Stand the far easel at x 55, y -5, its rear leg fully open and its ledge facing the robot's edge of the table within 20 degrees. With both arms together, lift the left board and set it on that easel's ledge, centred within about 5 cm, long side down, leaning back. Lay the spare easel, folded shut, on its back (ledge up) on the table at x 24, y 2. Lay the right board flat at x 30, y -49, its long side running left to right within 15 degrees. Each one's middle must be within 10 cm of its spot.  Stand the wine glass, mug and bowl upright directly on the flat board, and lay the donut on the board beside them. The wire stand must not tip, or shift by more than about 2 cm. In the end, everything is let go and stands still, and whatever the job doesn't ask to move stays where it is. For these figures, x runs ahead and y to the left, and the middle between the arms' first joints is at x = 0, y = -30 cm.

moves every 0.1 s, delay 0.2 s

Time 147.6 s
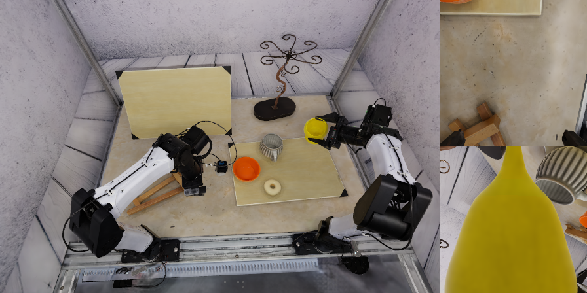C556 R580667378430543557464548420074 L477686334523597502512499401079

R482509478479502521500
R482510478478503522500
R482513477479503521500
R482517476480503521500
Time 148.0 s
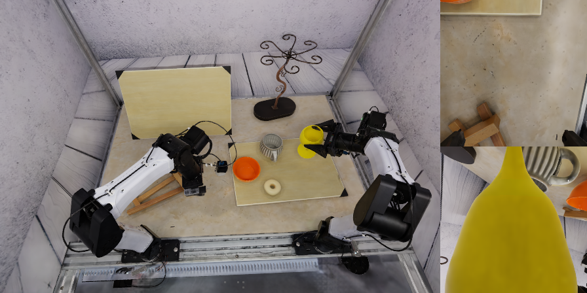C556 R577671373425542551455524414074 L477686334523597502512499401079

R486521481486501516500
R490521488492500511500
R494518495497499507500
R495517498499499506500
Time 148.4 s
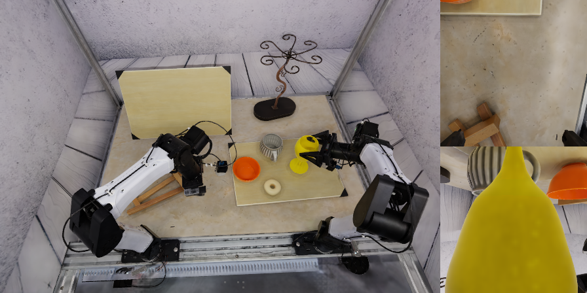C556 R573678366422541546450501414074 L477686334523597502512499401079

R496515500500499506500
R496514499500499506500
R496511500500499505500
R496508499500499505500
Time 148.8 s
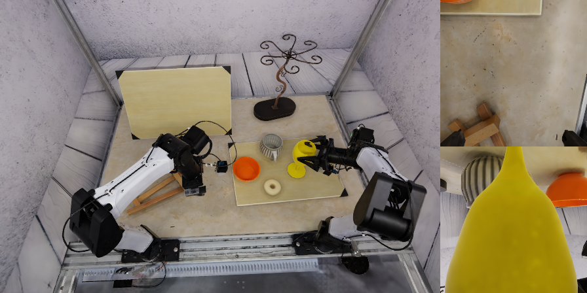C556 R573684365421541546450500414074 L477686334523597502512499401079

R497509498498499504500
R497510498497499504500
R497510497497499503500
R497510497496499503500
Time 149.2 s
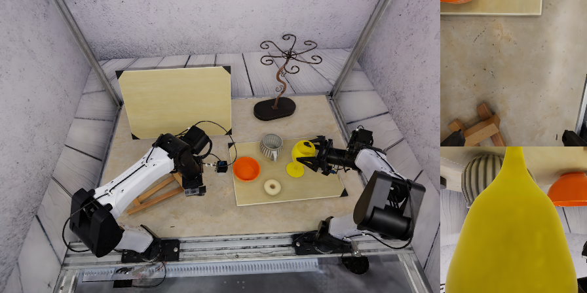C556 R572685366420538547450501414074 L477686334523597502512499401079

R498510496496499503521
R498510496496499502521
R498509496496499502514
R497506496497499502500
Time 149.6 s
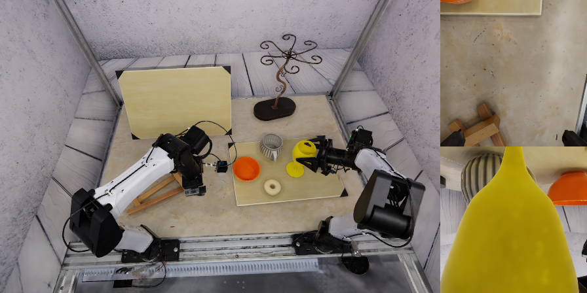C556 R572685366420537546450500413087 L477686334523597502512499401079

R498503497
R498501497
R506496494
R513491490
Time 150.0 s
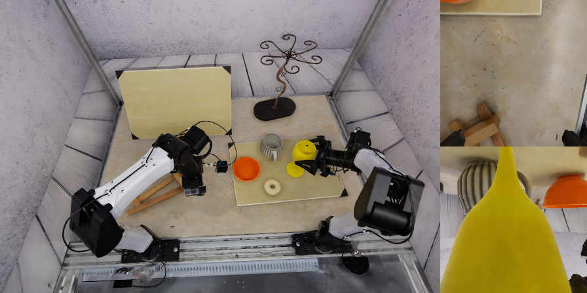C556 R572687366419538545451498413094 L477686334523597502512499401079

R520484488500501501500
R522476487
R523468484503503501500
R524463480501506502500
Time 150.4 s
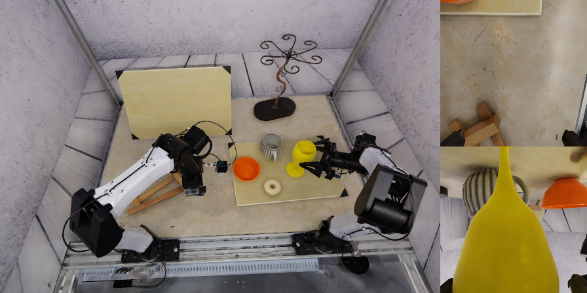C556 R578685363421539547448497414094 L477686334523597502512499401079

R524459478501508502500
R524455477501509502500
R513463483502505501500
R502476489
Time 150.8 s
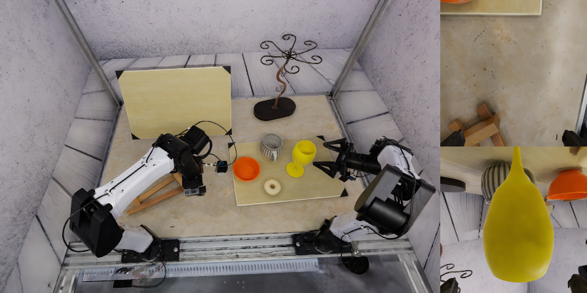C556 R588678359425539553441497419094 L477686334523597502512499401079

R494486493
R495489496
R496490498
R498490499
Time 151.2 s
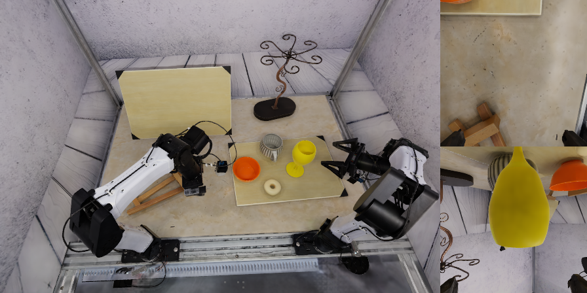C556 R591673356426538556439496421094 L477686334523597502512499401079

R498491500
R499492501
R499495501
R499498501
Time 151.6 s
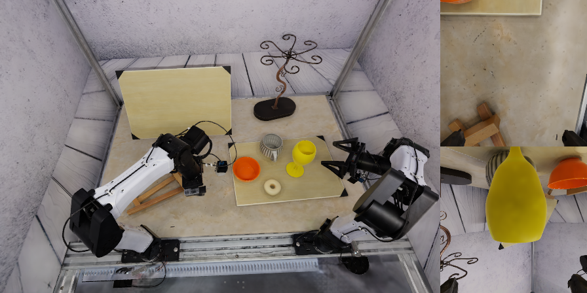C556 R590671356426538556439497421094 L477686334523597502512499401079

hold
hold
hold
hold
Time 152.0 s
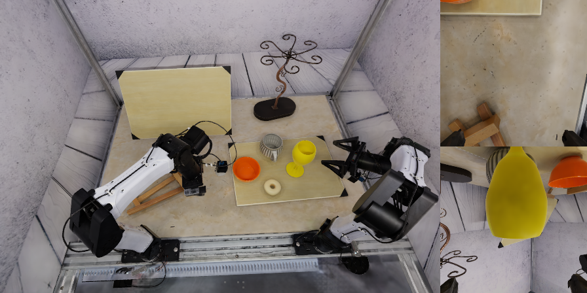C556 R590670356426537556439498421094 L477686334523597502512499401079

hold
hold
hold
hold
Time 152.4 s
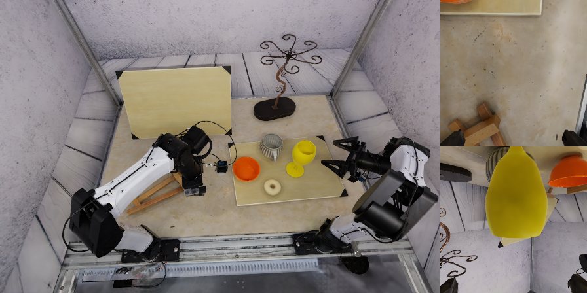C556 R590670356426537556439498421094 L477686334523597502512499401079

hold
hold
hold
hold
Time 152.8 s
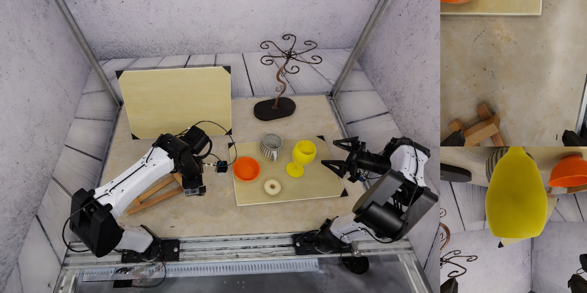C556 R590670356426537556439497421094 L477686334523597502512499401079

hold
hold
hold
hold
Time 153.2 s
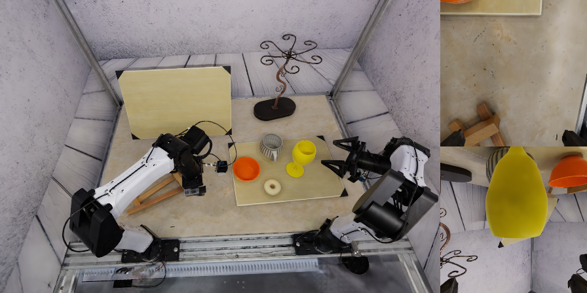C556 R590670356426537556439498421094 L477686334523597502512499401079

done
